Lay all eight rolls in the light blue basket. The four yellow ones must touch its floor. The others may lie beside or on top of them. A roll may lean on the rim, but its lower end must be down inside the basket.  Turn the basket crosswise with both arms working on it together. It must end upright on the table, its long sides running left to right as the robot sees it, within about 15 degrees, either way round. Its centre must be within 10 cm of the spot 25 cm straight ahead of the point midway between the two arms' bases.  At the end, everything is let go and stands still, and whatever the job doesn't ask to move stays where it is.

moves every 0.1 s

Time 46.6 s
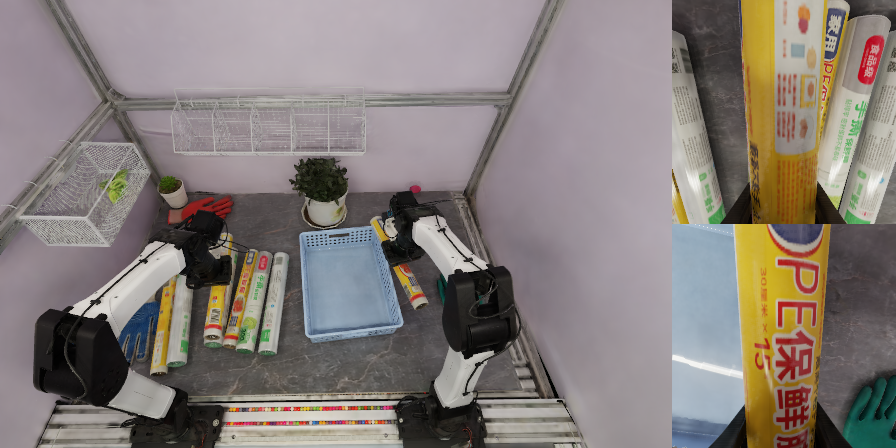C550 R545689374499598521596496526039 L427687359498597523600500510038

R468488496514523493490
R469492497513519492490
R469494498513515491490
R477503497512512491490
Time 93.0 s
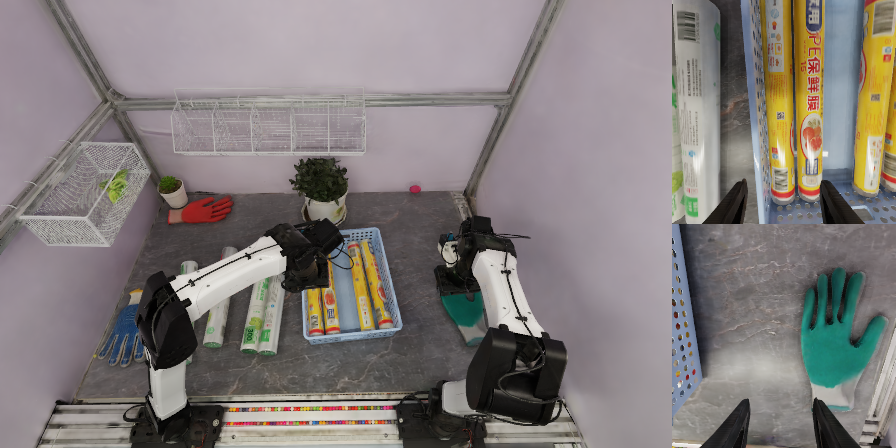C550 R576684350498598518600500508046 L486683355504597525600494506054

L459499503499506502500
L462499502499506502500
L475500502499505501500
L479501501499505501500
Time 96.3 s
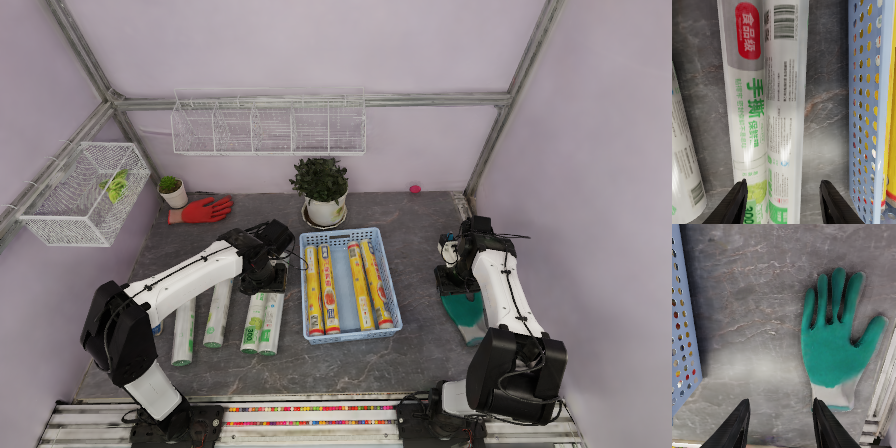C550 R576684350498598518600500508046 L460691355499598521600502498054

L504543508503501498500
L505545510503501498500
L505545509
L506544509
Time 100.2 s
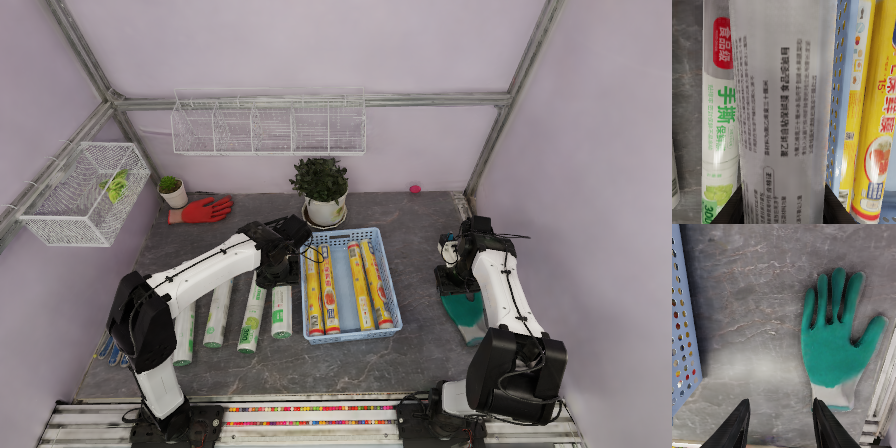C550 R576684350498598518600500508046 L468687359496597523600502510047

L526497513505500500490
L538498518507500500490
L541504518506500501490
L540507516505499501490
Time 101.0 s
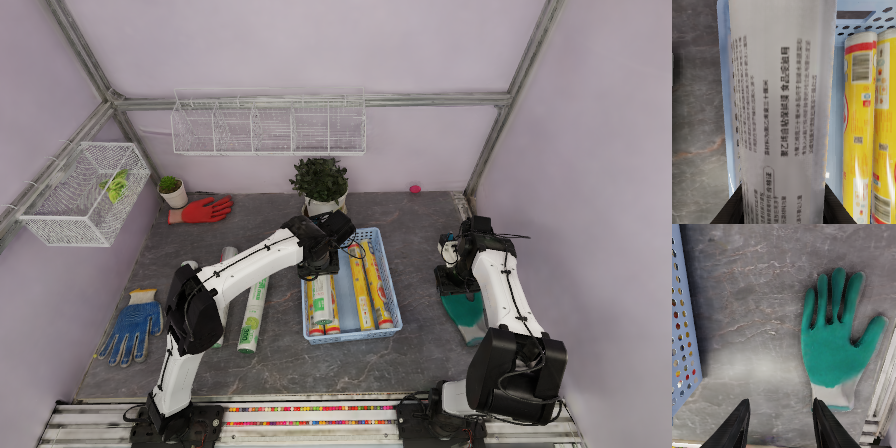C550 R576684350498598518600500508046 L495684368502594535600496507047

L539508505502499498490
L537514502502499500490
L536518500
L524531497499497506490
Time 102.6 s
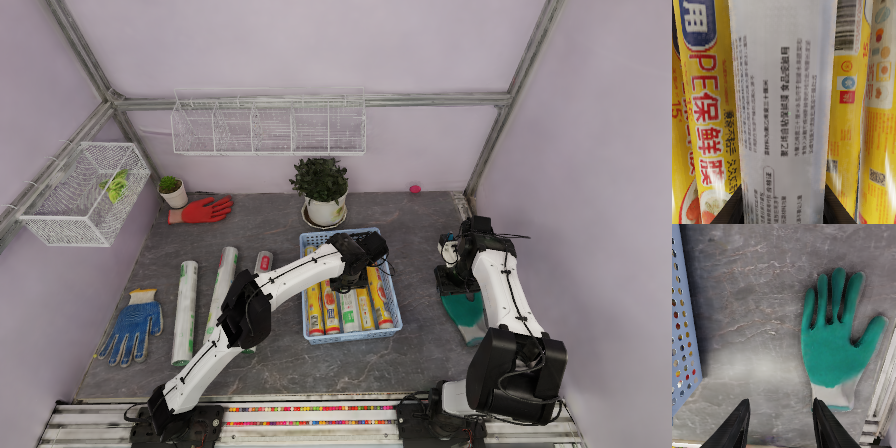C550 R576684350498598518600500508046 L511705367498596529600500509047

L495524500495500502490
L496521500495500501490
L495519500496500501490
L495519500496500501490
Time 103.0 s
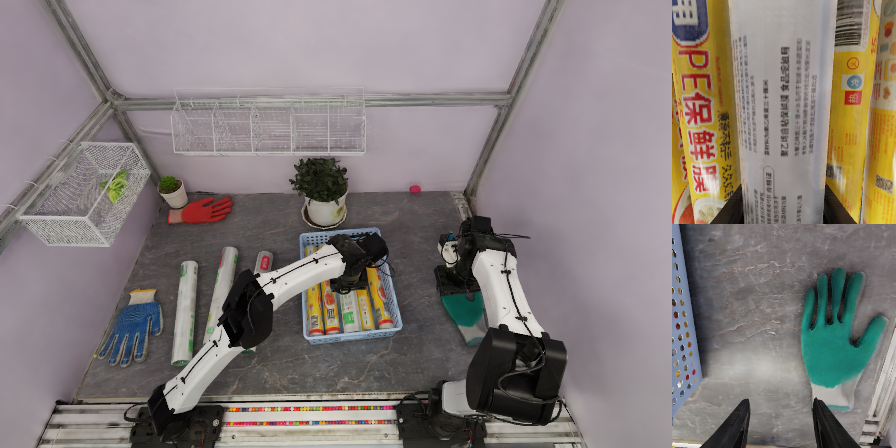C550 R576684350498598518600500508046 L512707366498596527600500509047

L495518500496500501490
L494516500496500501490
L495516500496500501490
L494516500496500502490
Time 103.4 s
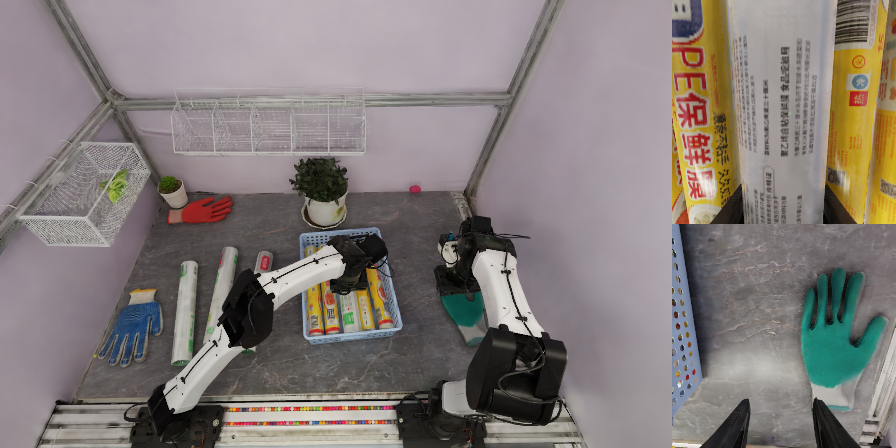C550 R576684350498598518600500508046 L512708367498596527600500509047

L495513500496500502490
L496510499497501501490
L499506498
L500500498
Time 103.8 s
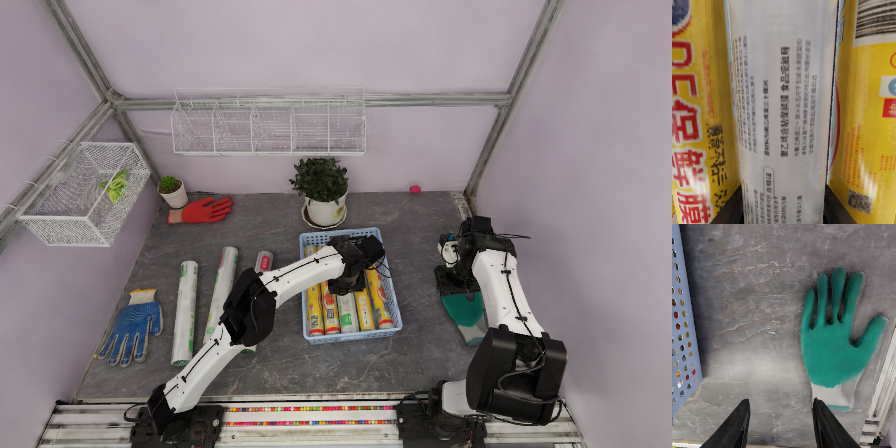C550 R576684350498598518600500508046 L510712367496597524600501509047

L501497499
L501497499
L501498499
L501498499
L501498499
L501498499
L501498499
L500498499
L500498499
L500498499
L500498499
L500498499
L500498499
L500498499
L500498499
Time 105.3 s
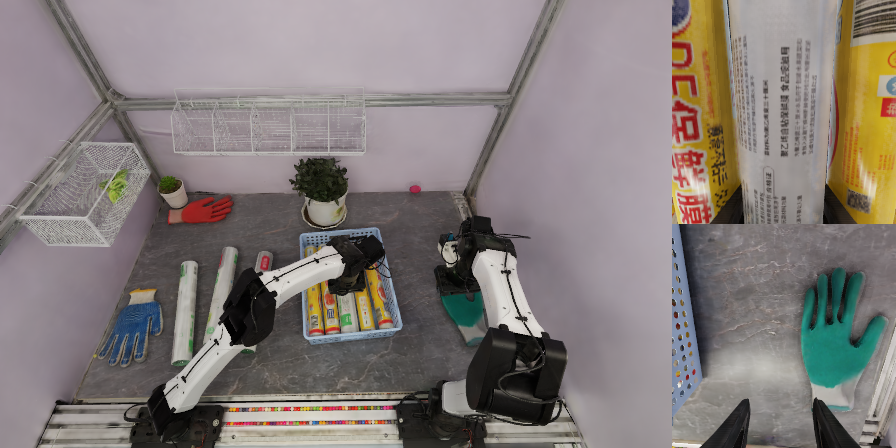C550 R576684350498598518600500508046 L510712367496597524600501509047

L500498499500500500514
L500498499500500500508
L500498500500500500507
hold
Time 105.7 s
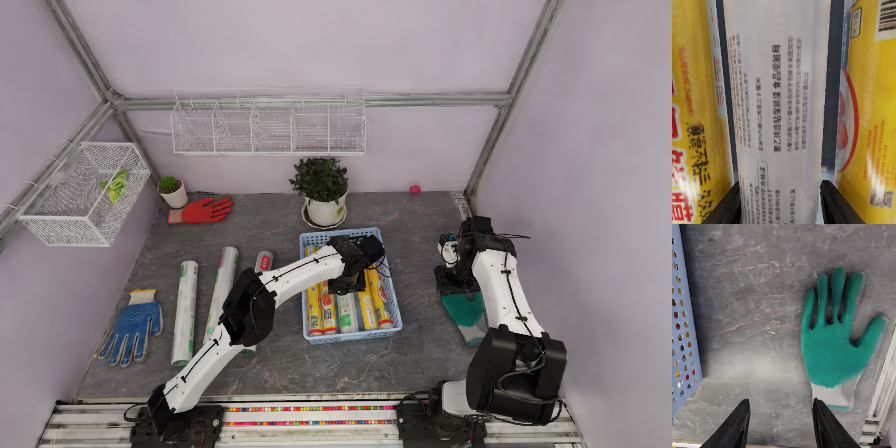C550 R576684350498598518600500508046 L510712366498597523600500509055

hold
hold
hold
L500490501
L500481501
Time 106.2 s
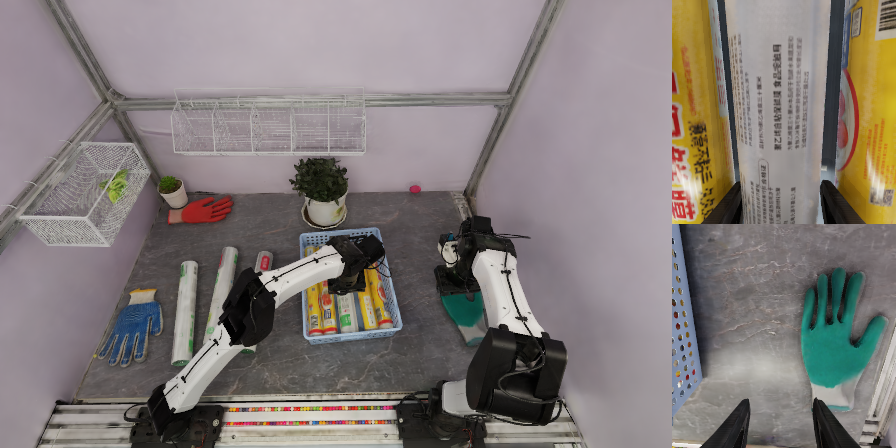C550 R576684350498598518600500508046 L510711366498597523600500509055

L501458502502499493500
L500441502502499487500
L499447499501499487500
L499457501501499488500
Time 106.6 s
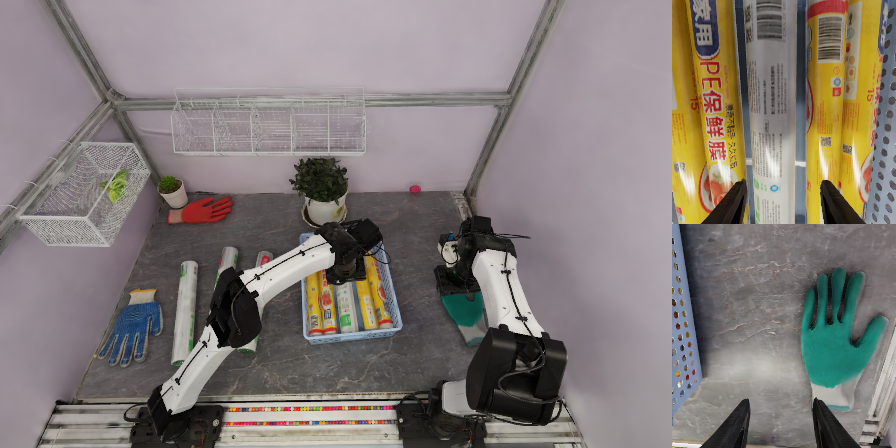C550 R576684350498598518600500508046 L511693367509596527599489509055

L484475499499500495500
L471487496497502501500
L461494496497503503500
L457493498499503503500
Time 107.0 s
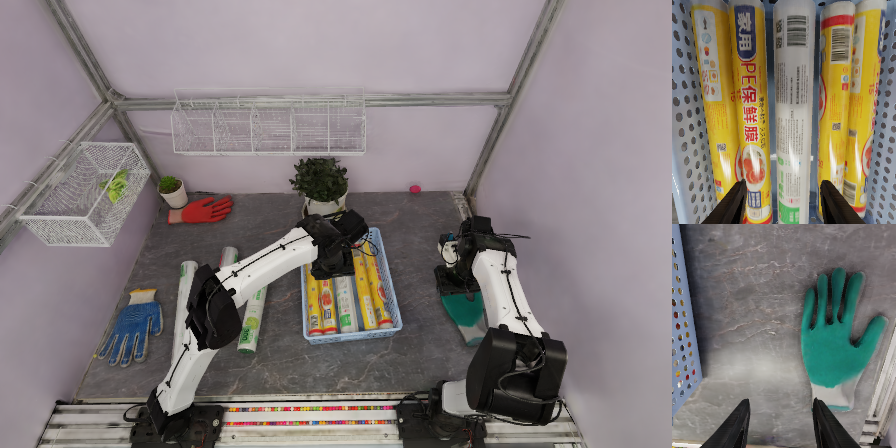C550 R576684350498598518600500508046 L502687364509597525599489508055

L457494498500503502500
L460496499501504501500
L462499500501504501500
L462500500501504501500
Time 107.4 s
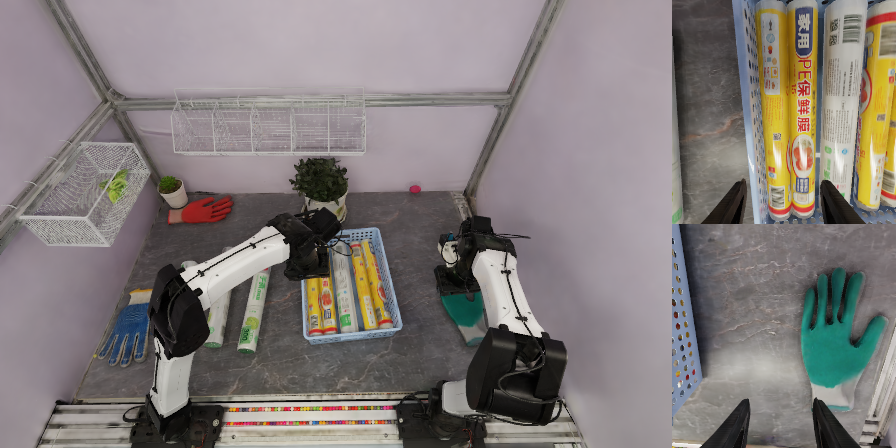C550 R576684350498598518600500508046 L486684362506597524600493506055

L462500501501504501500
L462500501501505501500
L462500500501505501500
L461500500500505502500
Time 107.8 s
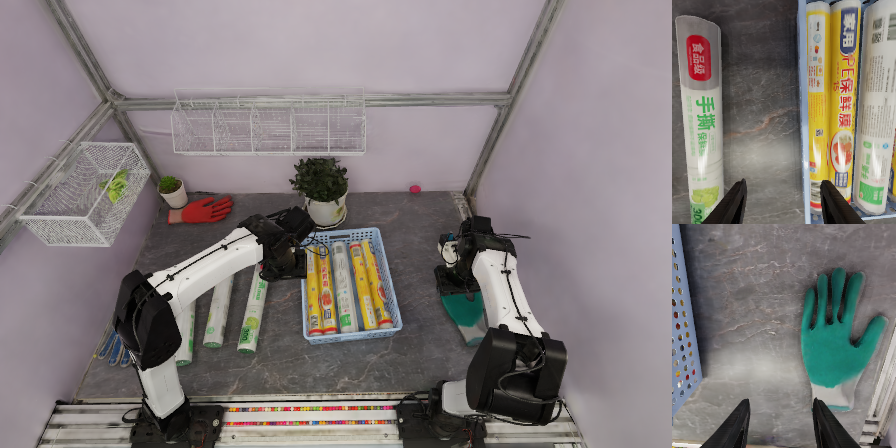C550 R576684350498598518600500508046 L472683361504597524600495503055

L461501499500505502500
L461501499500505502500
L474503499500504501500
L478502500500504501500
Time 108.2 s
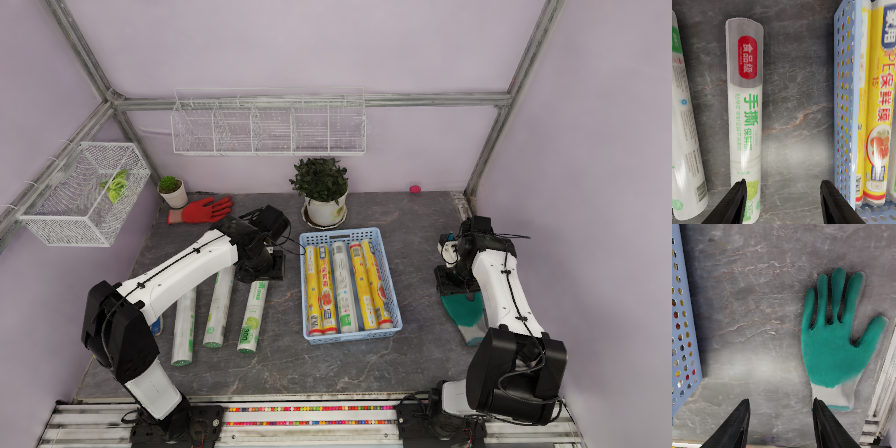C550 R576684350498598518600500508046 L460681360502597524600498501055

L481503500500504501500
L478505500499503501500
L483504501
L487504501500503500500
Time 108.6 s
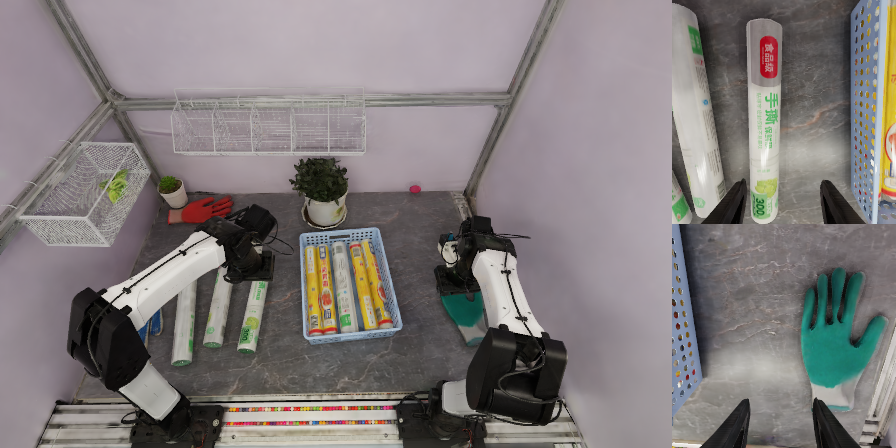C550 R576684350498598518600500508046 L453681359501597524600499498055

L489505500
L489505500499502501500
L490504502
L492504502
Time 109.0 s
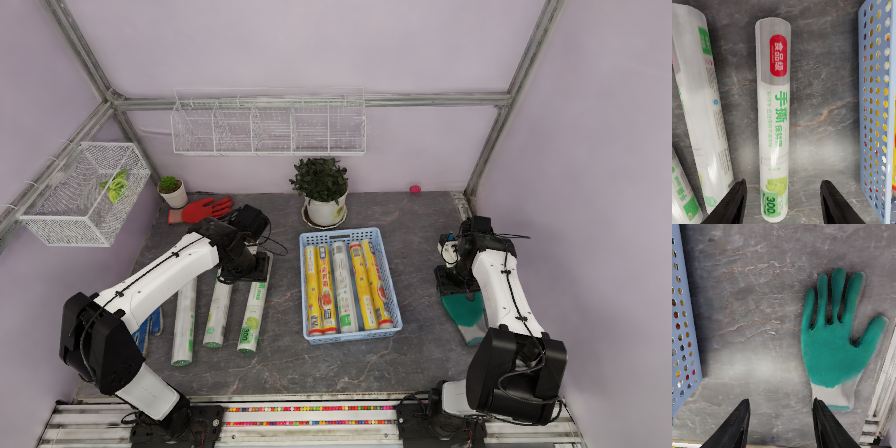C550 R576684350498598518600500508046 L450680359501597524600500497055

L491505501
L490505500499501500500
L492505500
L495505501
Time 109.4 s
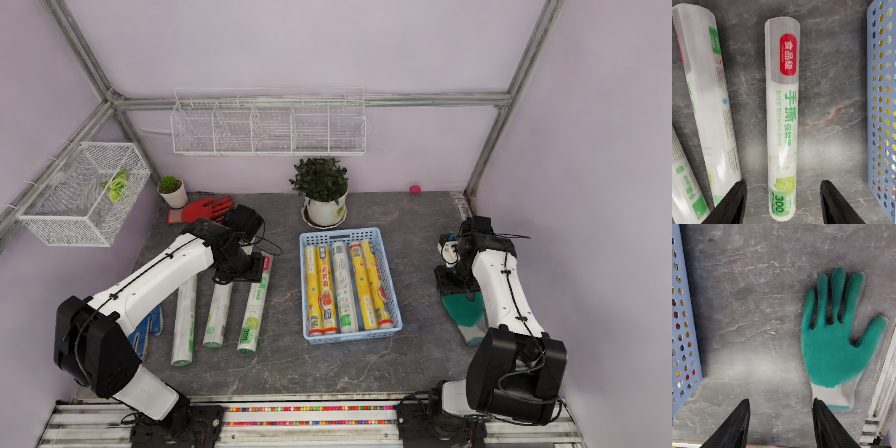C550 R576684350498598518600500508046 L447680358500597524600501496055

L499505501
L500506501
L500506501
L500506501
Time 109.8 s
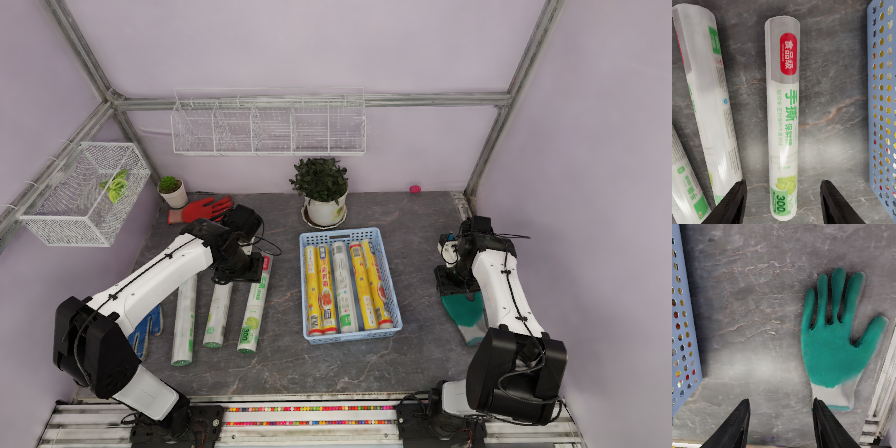C550 R576684350498598518600500508046 L447680358501597524600500495055

L500505502
L500504502
L501503502
L501503502
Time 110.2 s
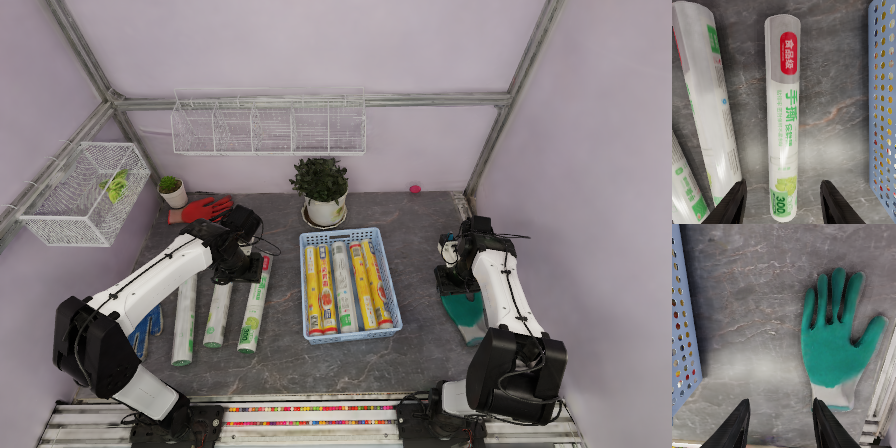C550 R576684350498598518600500508046 L447681358501597524600500496055

L501502501
L500502501
L500502501
L500502501
hold
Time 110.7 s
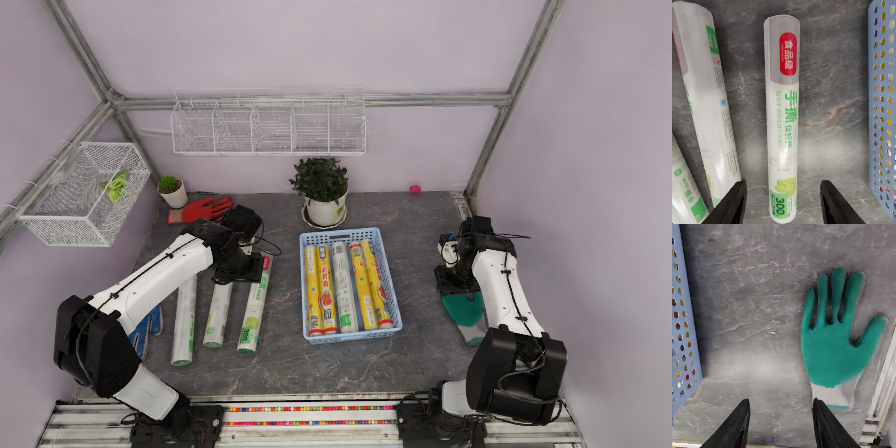C550 R576684350498598518600500508046 L447681359501597524600500496055

hold
hold
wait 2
L500514500
L500528500
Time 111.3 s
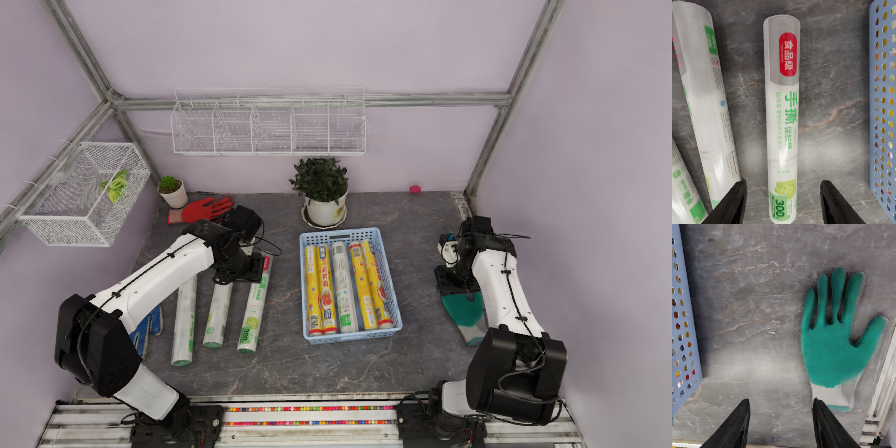C550 R576684350498598518600500508046 L447682359501597524600500496055

L499542500
L500545502
L502543506
L503542508504500499500
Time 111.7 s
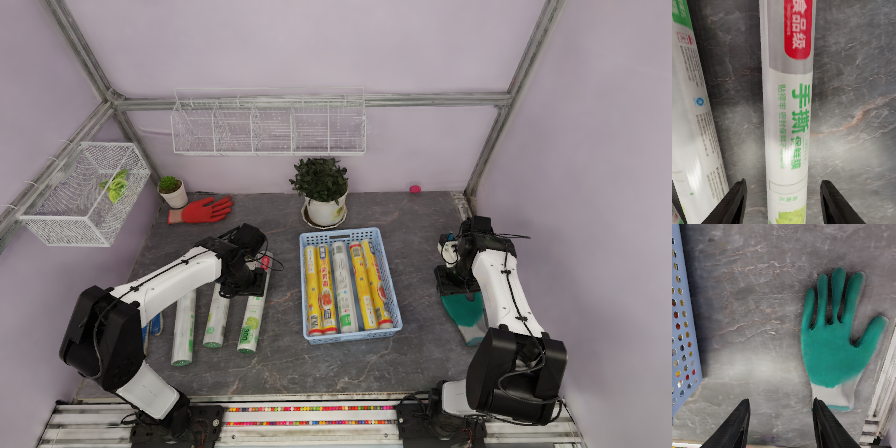C550 R576684350498598518600500508046 L446699357500598520600501496055

L504538508504500499500
L503536508504500499500
L503529508504500499500
L502523507504500499500
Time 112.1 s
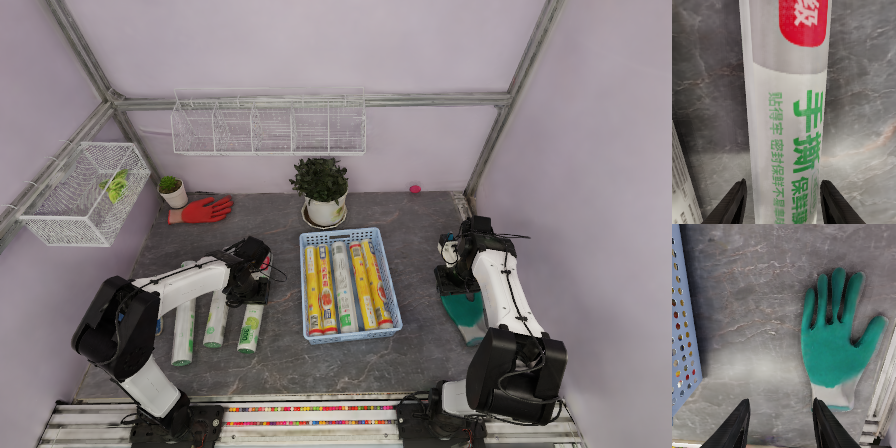C550 R576684350498598518600500508046 L446710357500598521600501495055

L502516507504500499500
L501512505503500499500
L500510503
L499510501
